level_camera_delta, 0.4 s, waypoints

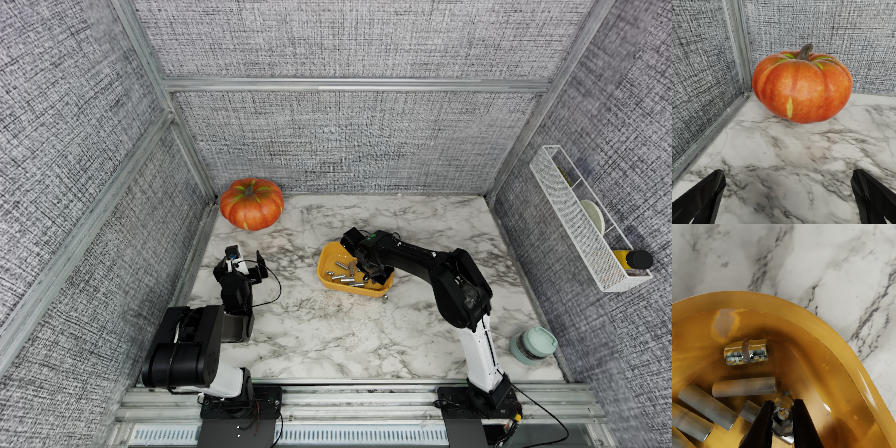R 143 840 473, 26 93 28, 75 -1 -66, 15. L -284 748 475, -23 18 96, 97 0 24, 92. Camera 872, 0 78 63, 100 0 0

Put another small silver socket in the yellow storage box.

R495468504499493501521 L500500500
